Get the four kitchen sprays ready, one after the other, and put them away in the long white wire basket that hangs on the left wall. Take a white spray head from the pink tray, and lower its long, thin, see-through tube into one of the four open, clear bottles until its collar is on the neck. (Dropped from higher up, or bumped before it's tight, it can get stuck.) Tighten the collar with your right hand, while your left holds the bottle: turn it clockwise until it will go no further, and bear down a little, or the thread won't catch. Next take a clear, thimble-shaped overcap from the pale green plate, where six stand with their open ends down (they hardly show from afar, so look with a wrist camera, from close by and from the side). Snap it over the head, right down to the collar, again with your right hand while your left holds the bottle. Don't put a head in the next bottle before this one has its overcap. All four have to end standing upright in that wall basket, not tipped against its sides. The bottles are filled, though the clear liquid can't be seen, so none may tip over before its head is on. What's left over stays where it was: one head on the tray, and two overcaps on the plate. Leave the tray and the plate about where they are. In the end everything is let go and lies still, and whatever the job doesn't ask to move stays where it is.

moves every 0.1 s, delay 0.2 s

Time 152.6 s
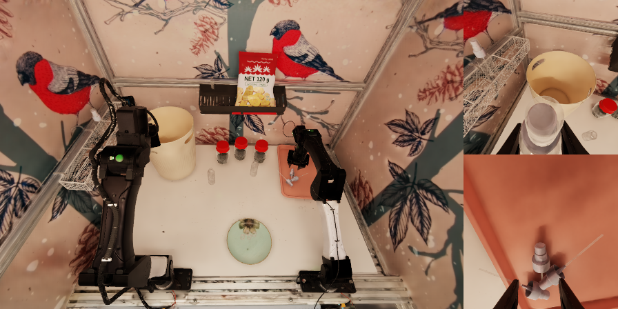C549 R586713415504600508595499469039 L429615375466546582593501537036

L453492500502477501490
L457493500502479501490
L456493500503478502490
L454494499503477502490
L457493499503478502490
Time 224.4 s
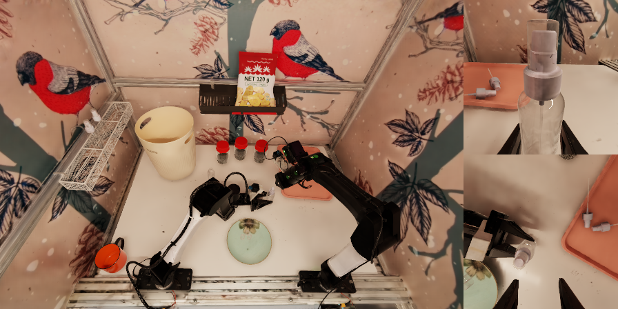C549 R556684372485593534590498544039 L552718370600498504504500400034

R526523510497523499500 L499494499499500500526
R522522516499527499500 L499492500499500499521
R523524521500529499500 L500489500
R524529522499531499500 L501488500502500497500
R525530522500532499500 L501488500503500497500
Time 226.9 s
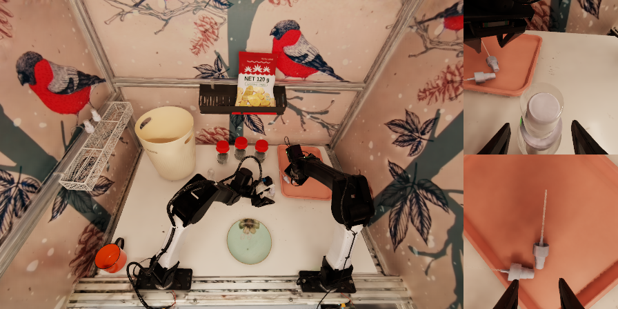C549 R585711399529587540569510428039 L551712370592540504506497400060

R512511503501507497500
R511510501500506497500
R511510500499505496500
R510511499499505496500
R510511499499505496500
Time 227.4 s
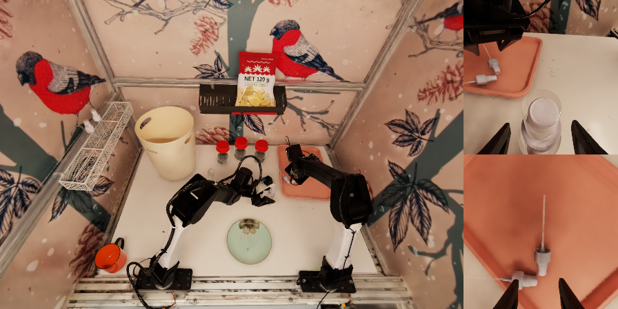C549 R586712401530586540565512425039 L552711370592539505506498400060

R509509499499504497500
R506506499499503498500
R504502499
hold
hold
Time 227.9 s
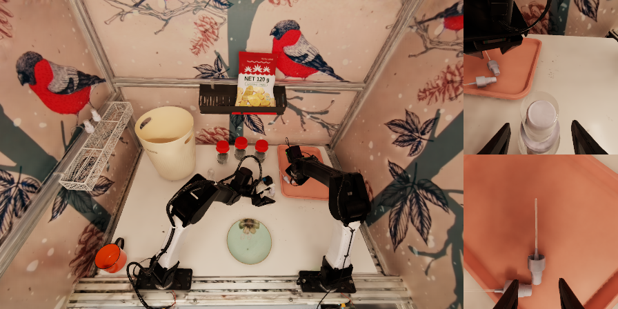C549 R588714401535586538562510422039 L552711370592538504505498400060

hold
hold
L500501500500500501460
L500501500500500501460
L500501500500500501472
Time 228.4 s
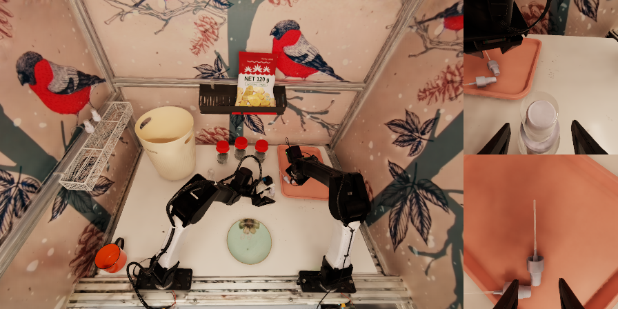C549 R588714401535585538562509422039 L552711370592538504505498400060

L499502499500500501480
L499501500500500500480
L499501500500500500480
L499488500
L498475499
L495461499
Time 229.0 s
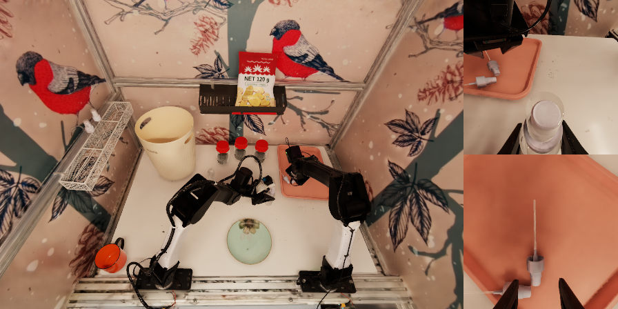C549 R588714401535585538562509422039 L552711370592538504505498400035

L493449501
L491447502
L489451500
L485457500499500501490
L482460501
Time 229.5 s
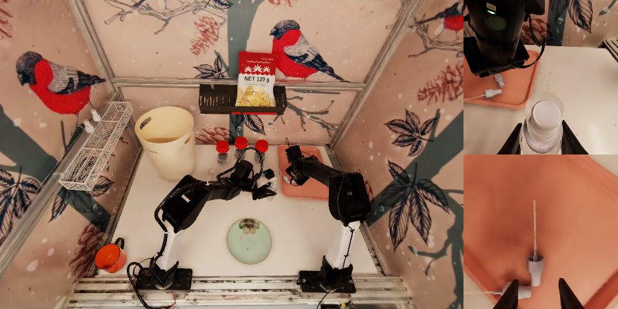C549 R588714401535585538562509422039 L551698369592538504505498400035

L486471501
L482471501499497501490
L478471500499494502490
L474469500499492502490
L467467501499487503490
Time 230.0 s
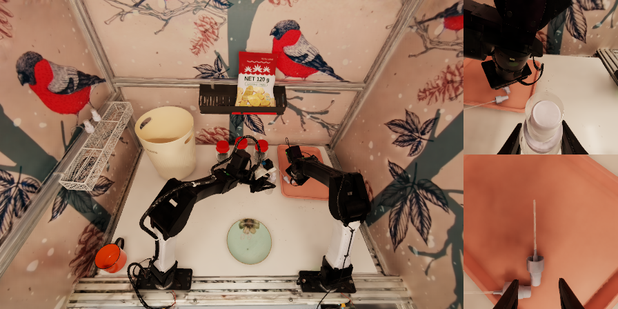C549 R588714401535585538562509422039 L547681369592538505506498400035

L462473502498484504490
L460483503496481505490
L458490504495479505490
L457493505495478506490
L458493505495478506490
